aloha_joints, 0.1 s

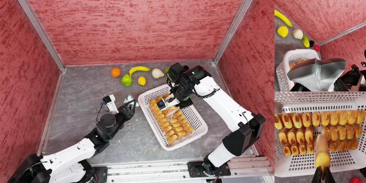R joints 29 94 96 -86 -1 -81, 266 -154 204, 9 6 -99, 93 35 10, 5. L joints -46 63 24 35 -12 -63, 277 63 223, 82 -56 -8, -21 -43 88, 41. Camera -107 44 890, 56 -1 -83, -5 -100 -2
[-0.806, 1.098, 0.412, 0.608, -0.209, -1.101, 0.45, 0.514, 1.637, 1.669, -1.499, -0.011, -1.418, 0.06]

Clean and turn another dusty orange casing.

[-0.806, 1.098, 0.412, 0.608, -0.209, -1.101, 0.33, 0.583, 1.539, 1.682, -1.428, -0.009, -1.443, 0.00]
